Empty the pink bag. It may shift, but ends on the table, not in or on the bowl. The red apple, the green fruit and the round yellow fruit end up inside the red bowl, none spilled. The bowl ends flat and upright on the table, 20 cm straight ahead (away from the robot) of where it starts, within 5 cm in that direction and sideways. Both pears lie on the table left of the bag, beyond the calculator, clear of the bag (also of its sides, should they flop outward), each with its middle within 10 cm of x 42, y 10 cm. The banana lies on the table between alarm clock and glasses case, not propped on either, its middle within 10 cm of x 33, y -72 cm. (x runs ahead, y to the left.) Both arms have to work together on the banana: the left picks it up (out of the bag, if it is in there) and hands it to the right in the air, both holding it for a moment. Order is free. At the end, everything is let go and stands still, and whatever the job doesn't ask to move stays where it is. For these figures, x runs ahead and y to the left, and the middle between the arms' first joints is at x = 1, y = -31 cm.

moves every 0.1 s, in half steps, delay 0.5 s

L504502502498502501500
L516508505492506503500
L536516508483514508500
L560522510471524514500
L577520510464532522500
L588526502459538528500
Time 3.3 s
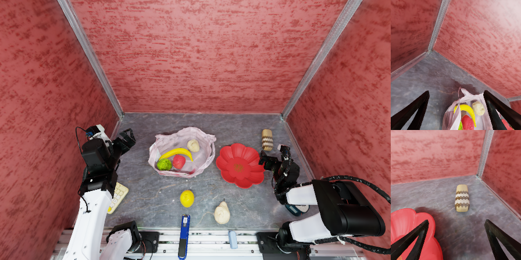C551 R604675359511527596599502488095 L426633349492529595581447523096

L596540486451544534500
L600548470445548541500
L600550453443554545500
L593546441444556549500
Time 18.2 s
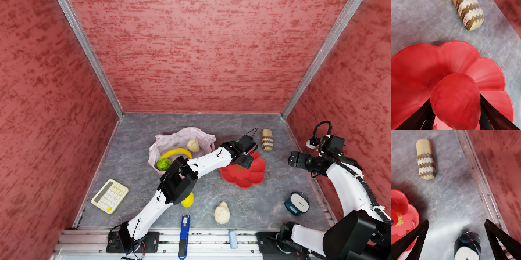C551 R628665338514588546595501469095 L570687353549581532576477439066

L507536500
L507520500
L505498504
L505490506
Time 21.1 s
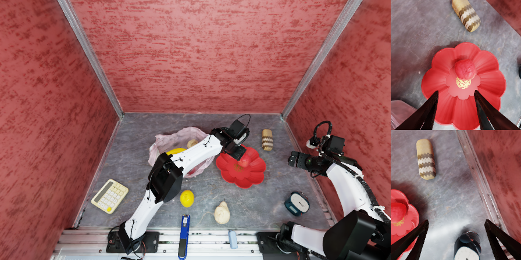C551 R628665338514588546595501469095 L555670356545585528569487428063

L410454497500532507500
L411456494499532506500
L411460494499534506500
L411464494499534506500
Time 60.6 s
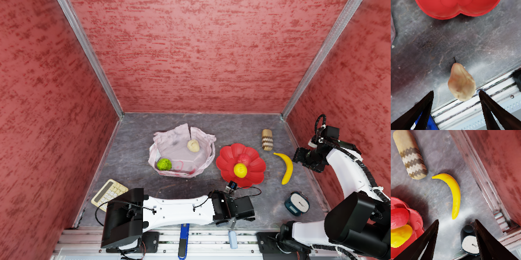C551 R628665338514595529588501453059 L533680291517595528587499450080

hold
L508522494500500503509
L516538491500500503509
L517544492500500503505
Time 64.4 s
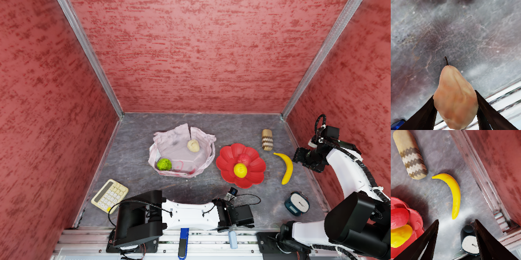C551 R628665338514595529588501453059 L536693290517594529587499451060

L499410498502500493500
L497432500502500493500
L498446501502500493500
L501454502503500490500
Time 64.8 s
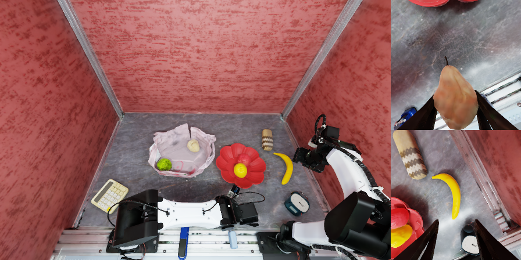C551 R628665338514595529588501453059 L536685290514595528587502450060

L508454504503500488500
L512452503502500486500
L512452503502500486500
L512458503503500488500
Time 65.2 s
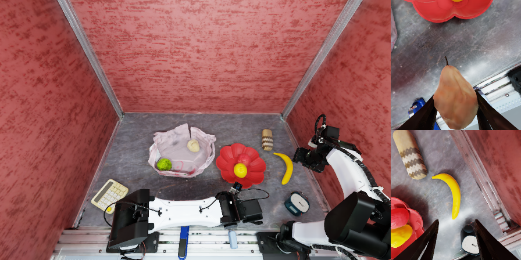C551 R628665338514595529588501453059 L536677290513595528587502450060

L508474501501500492500
L503492500
hold
L500504500
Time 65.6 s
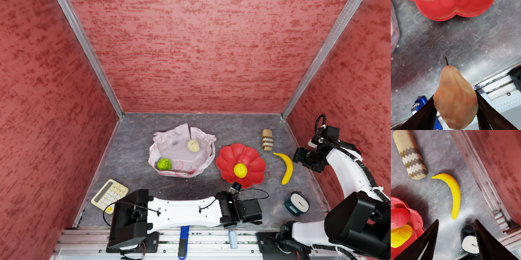C551 R628665338514595529588501453059 L535676290513595528587503450060

L500504500
L501504502
hold
hold
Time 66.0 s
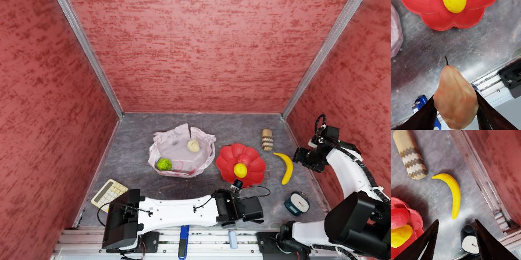C551 R628665338514595529588501453059 L536671290517594529587499451060

L502504499
L502504499
L502504499
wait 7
L479496516501498502500
L457490529
L437482542501496502500
L423470550
L423460550502498496500
L420462547
L419468545500500500500
L419472543
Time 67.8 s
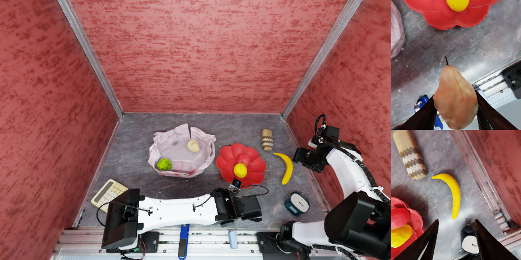C551 R628665338514595529588501453059 L533672292516594529587500451060

L418474541498502504500
L417476539
L417476539498504504500
L417476536498504504500
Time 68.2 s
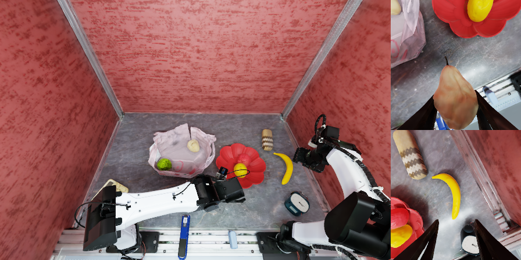C551 R628665338514595529588501453059 L522667301517594530589498455060

L419476535498504504500
L421476534
L421478534500504503500
L422478533
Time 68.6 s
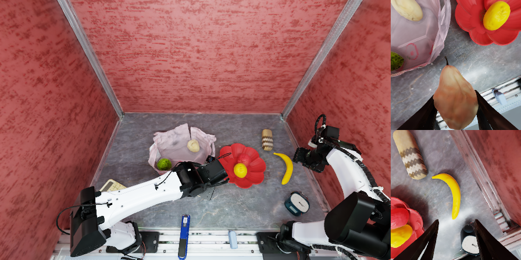C551 R628665338514595529588501453059 L511662310516594531591498458060

L423478535500506503500
L425478536498506501500
L427478537500506500500
L431474539502506499500
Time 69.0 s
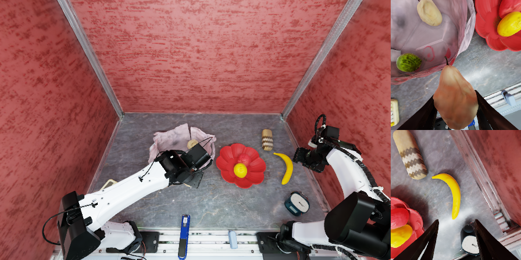C551 R628665338514595529588501453059 L499659319515594531592499461060

L434474542503508498500
L435474543503508498500
L435480543503508498500
L436488545502508499500
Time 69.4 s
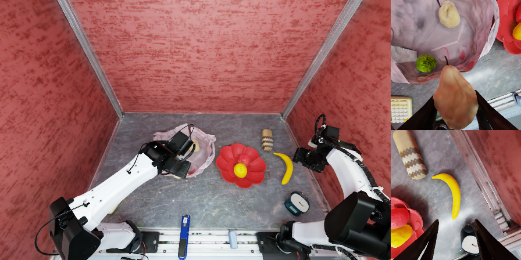C551 R628665338514595529588501453059 L486657326512595530593500463060

L438496544499508498500
L437498547499506498500
L439496548500506497500
L439494548502506499500
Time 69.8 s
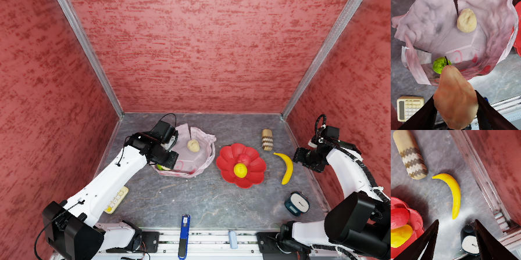C551 R628665338514595529588501453059 L473654334511594532594500466060

L439494548503506498500
L437494549503506498500
L437494549503506498500
L438494551503506498500
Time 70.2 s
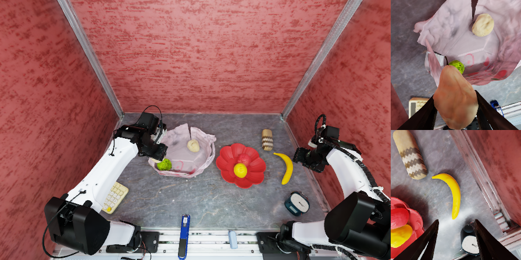C551 R628665338514595529588501453059 L461654342511594531595500468060

L440496550502506496500
L439498548500504497500
L437506547
L439512545500504497500
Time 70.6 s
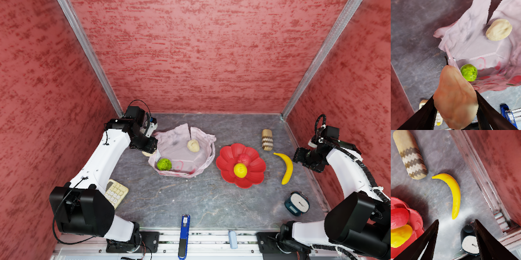C551 R628665338514595529588501453059 L449655350510594531595500469060

L441526541
L445534541500502497500
L451546539
L457554542505502496500
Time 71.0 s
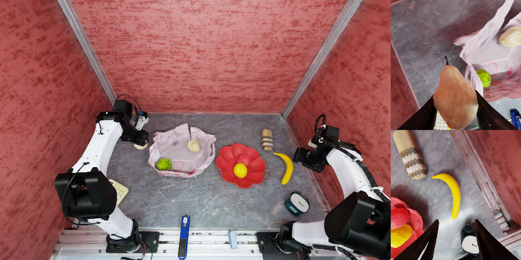C551 R628665338514595529588501453059 L439655358509594532596501470060

L458558544508502497500
L458562544508500497500
L458568541508500497500
L459574538
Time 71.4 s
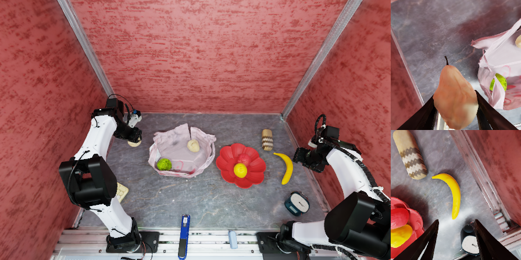C551 R628665338514595529588501453059 L427661365509595530596500472060

L462574533505500496500
L467568529
L475556524
L484546519503500498500
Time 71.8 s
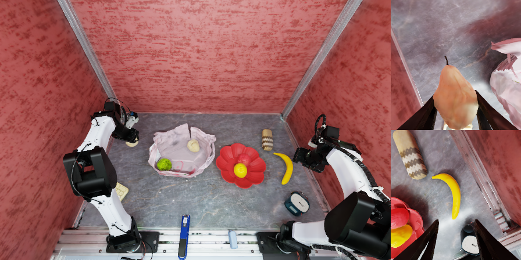C551 R628665338514595529588501453059 L421669371509595530596500473060

L491540512
L495538506
L497536502
L497530502
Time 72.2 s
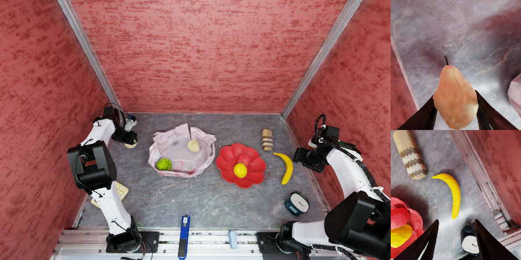C551 R628665338514595529588501453059 L414681376508595531597500475060

L497528500
L497528500
L498532497
L499534496
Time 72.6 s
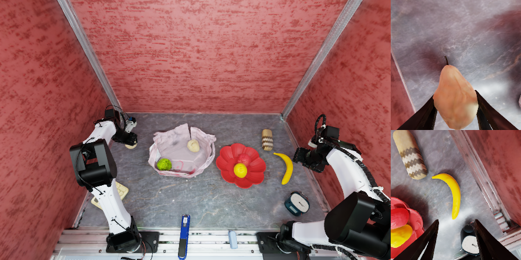C551 R628665338514595529588501453059 L412686378508594532597501475060

L499528496499500496530
L499520496499500496530
L498514497500500497518
L499514496
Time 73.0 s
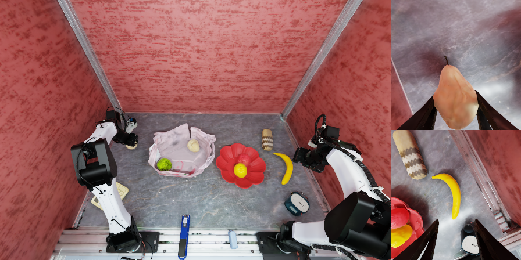C551 R628665338514595529588501453059 L412688378508594533597501475060

L498514494
L500514493
L501512494
L502508496
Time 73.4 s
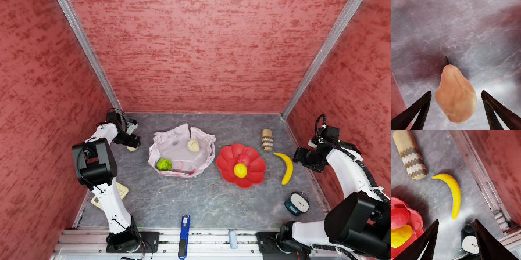C551 R628665338514595529588501453059 L412690378508594533597501475088

L503504500
hold
hold
hold
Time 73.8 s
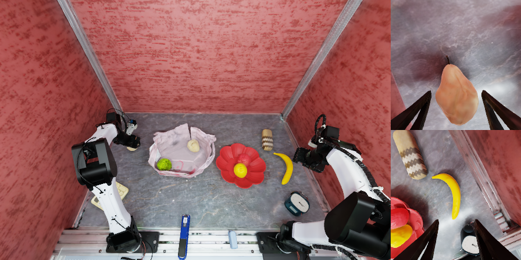C551 R628665338514595529588501453059 L411691378508594533597501476089

hold
hold
L498474497
L498450494
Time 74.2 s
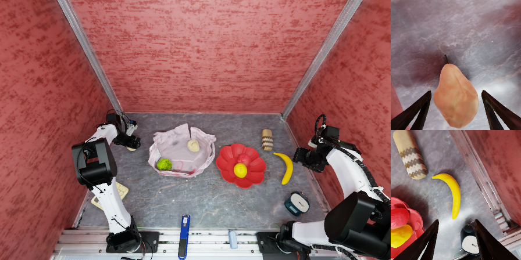C551 R628665338514595529588501453059 L412692378509594533597500475089

L497414490498502501500
L494380489498504504500
L502362483494508509500
L511358472490510513500
L527372460486512515500
L541386452483512518500
L561404447482512516500
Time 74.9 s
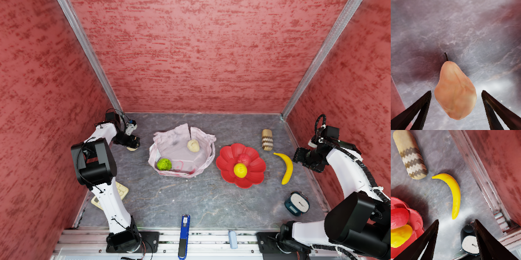C551 R628665338514595529588501453059 L411689377510595530597498475089

L571412447483512518500
L572422446483510518500
L571428447486508518500
L571440447489506518500
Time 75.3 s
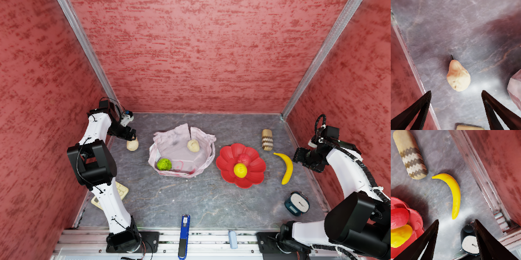C551 R628665338514595529588501453059 L410674378507596529596501472089

L572450446490504520500
L572460446490504520500
L571470445489504518500
L569478446492504519500
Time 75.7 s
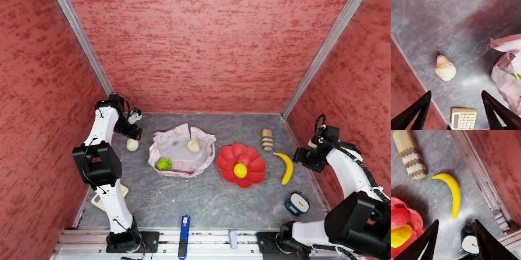C551 R628665338514595529588501453059 L422665372503598518593504462089

L565480447494502519500
L566476448497502520500
L567474453502502519500
L565474454505502516500
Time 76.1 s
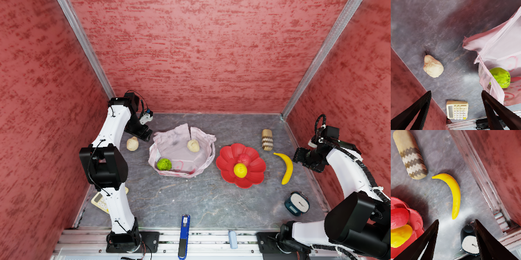C551 R628665338514595529588501453059 L436661368498599512589507456089

L563476453508502517500
L562474456509502516500
L564474462508502514500
L561482465508502514500
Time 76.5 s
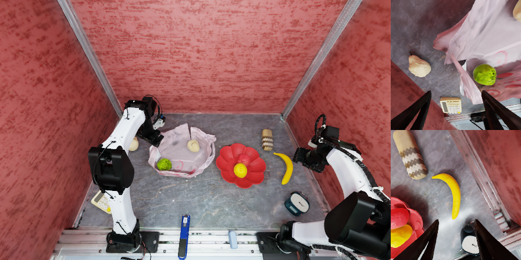C551 R628665338514595529588501453059 L449663362492599506586510450089

L557492463505500514500
L532492469504498512500
L512504476500496513500
L497516480495496514500
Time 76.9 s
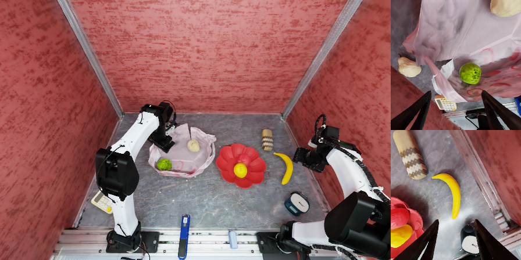C551 R628665338514595529588501453059 L462664356487599506583514445089

L494528479491498514500
L494524485492498513500
L493524488492500513500
L492518489494500512500
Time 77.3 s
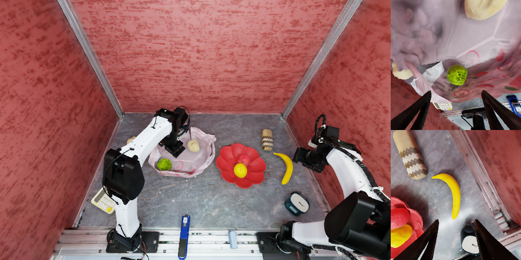C551 R628665338514595529588501453059 L472666351484599506580516442089

L489518488494500512500
L487518490493500510500
L488516491493500510500
L487514492493500510500
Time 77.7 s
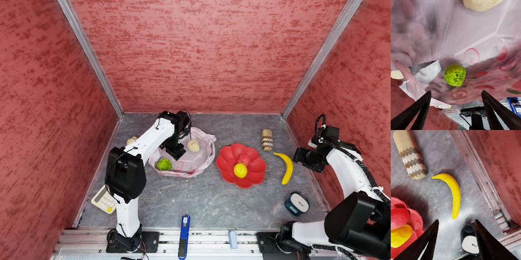C551 R628665338514595529588501453059 L472669349482598502580516442089

L487514490493502510500
L488508491494502509500
L488504491497502510500
L488500491497500510500
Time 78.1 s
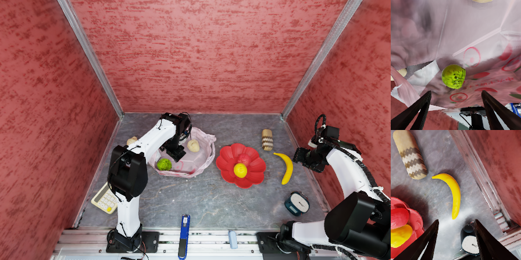C551 R628665338514595529588501453059 L472673349480598498580515442089

L488498491497500510500
L488498491497500510500
L488496491499502508500
L491496492498502507500
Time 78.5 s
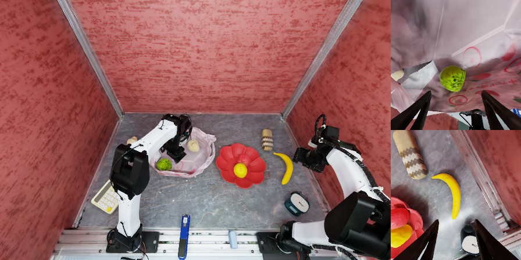C551 R628665338514595529588501453059 L472676348479598496579515441089

L493496490498500507500
L495496494
L496496495
L499496498
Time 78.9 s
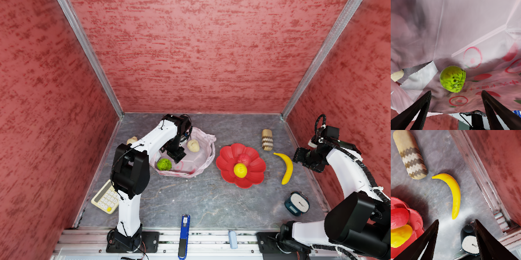C551 R628665338514595529588501453059 L472676349478597496579515441089

hold
hold
hold
hold
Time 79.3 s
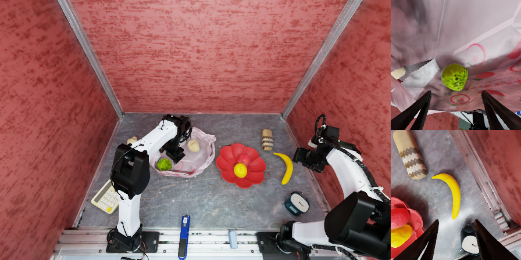C551 R628665338514595529588501453059 L470676348475597495579517441089

L504498502
hold
hold
hold
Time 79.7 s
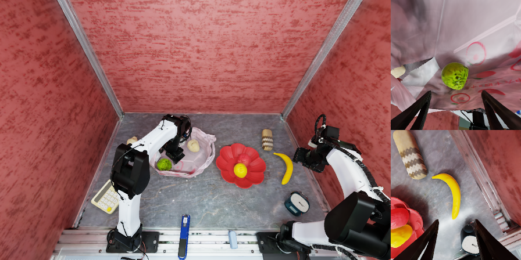C551 R628665338514595529588501453059 L470676347474596494579517441089

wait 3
L490516497499502498506
L480536493499500498506
L470554487497500500500
L469556488
L473540500502502496500
L479530508506502495500
L483524510506502495500
L484522505506502495500
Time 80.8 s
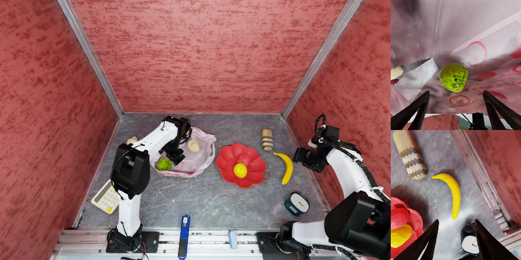C551 R628665338514595529588501453059 L469679346473596492579517441094

L485518504505500496500
L487512502
L488510504
L487512502
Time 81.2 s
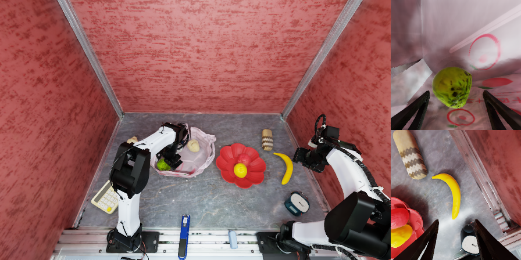C551 R628665338514595529588501453059 L466687344473596490578516440094

L484516499
L484514499
L487510500502502499495
L488506501502502499495
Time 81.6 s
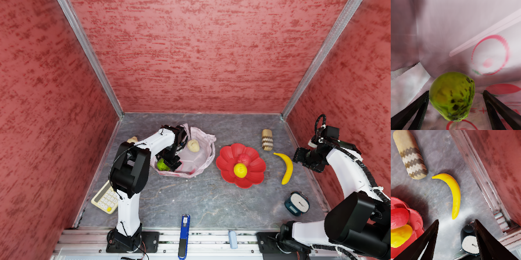C551 R628665338514595529588501453059 L465691344473596491578516440094

L490502500502500499490
L489502498502500499490
L488502497500500500490
L488502497500500500490
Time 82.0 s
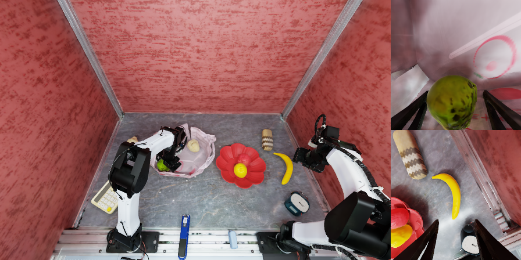C551 R628665338514595529588501453059 L464693344474596491579516440094

L490500497502500499490
L494496499502500499490
L498494501502500499490
L498494501502500499490
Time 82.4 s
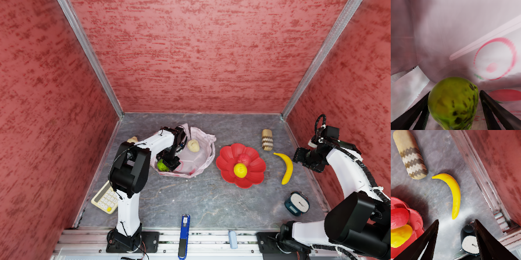C551 R628665338514595529588501453059 L464693345474596492578516440081

L501494502502500499490
L500494500502500499490
L500496500500500500495
L500500500500500500495
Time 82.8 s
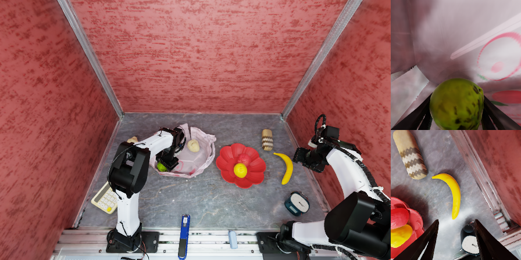C551 R628665338514595529588501453059 L463694344474596491578516440068

L500502500500500500495
L500502500500500500505
L507478500
L512456503
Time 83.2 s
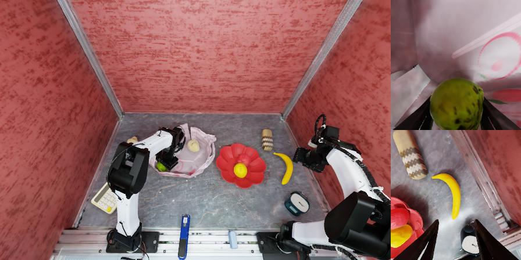C551 R628665338514595529588501453059 L463693344474596492578516440065

L522426506500500497500
L530404510504502495500
L532398503510504483500
L535404494512506473500
L536408491514510465500
L539412499517512460500
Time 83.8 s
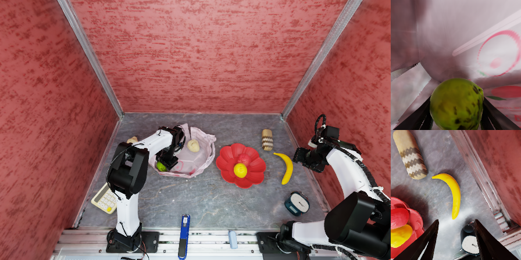C551 R628665338514595529588501453059 L463691345474596492578516440066

L542416506518514457500
L540416510519514456500
L538426514517512460500
L537434513517512465500
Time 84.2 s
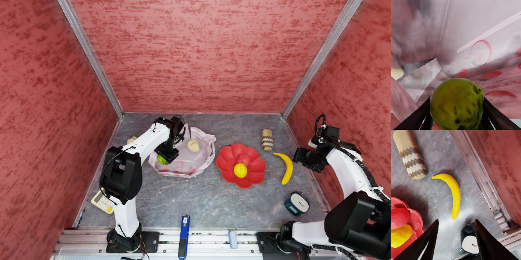C551 R628665338514595529588501453059 L466676347482598500579514440066

L531456512511510474500
L524474509507508482500
L519486508504506489500
L514488509504504492500
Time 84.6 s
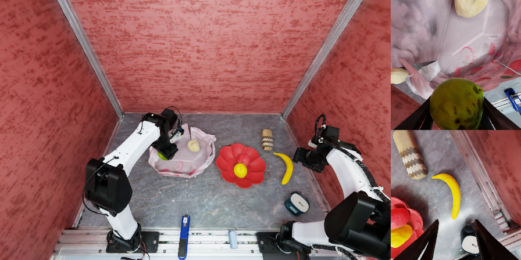C551 R628665338514595529588501453059 L470662347501600510578506437066

L513488510504502492500
L513488510505502494500
L510490510504500495500
L508494507
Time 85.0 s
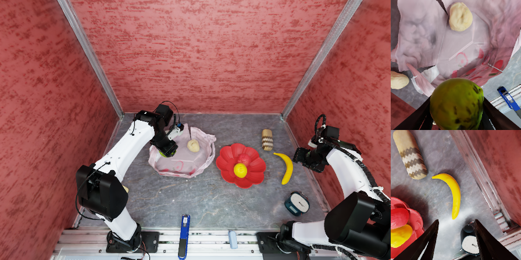C551 R628665338514595529588501453059 L473657347511598513575500434066

L505498506
L504500505
L502502503
L502502503
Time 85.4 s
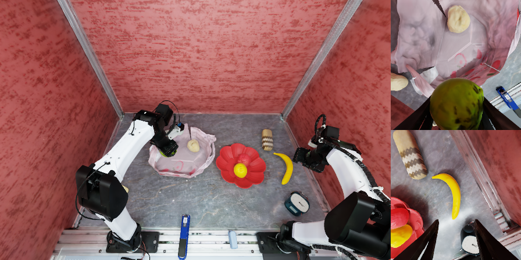C551 R628665338514595529588501453059 L473656347513598514575499434066

L501504502
L501504502
hold
L500504500
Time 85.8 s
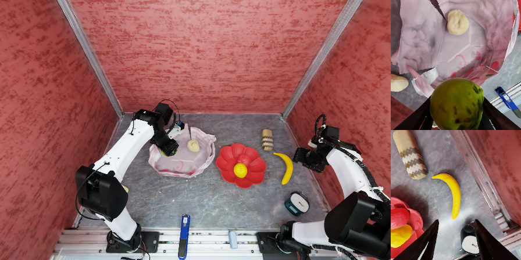C551 R628665338514595529588501453059 L474655347514598514575499434066

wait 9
L526504501501508502500
L552502503503516500500
L578502507506522501500
L590498510508526501500
L590494513511526502500
L585492514511524502500
L585492514511524502500
L585494514511524502500
